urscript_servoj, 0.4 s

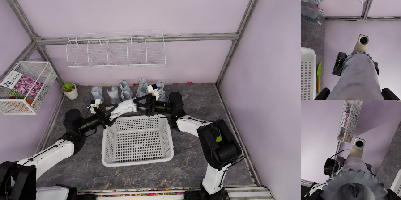R joints 23 103 58 53 -59 82, 360 7 275, 13 99 6, 27 3 -96, 70. L joints -14 76 34 42 45 -90, 335 101 266, 52 -85 0, 1 1 100, 58. Camera -116 -50 876, 64 -1 -77, -3 -100 -1
servoj([0.4096, 1.7946, 1.0064, 0.9314, -1.0323, 1.4313]) # right
rq_move(55) # right
servoj([-0.2366, 1.3261, 0.5973, 0.7250, 0.7777, -1.5699]) # left
rq_move(89) # left

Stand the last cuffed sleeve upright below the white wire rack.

servoj([0.3887, 1.6897, 0.8624, 0.9787, -1.0179, 1.4307]) # right
rq_move(0) # right
servoj([-0.2603, 1.3319, 0.5986, 0.7335, 0.8124, -1.5589]) # left
rq_move(207) # left
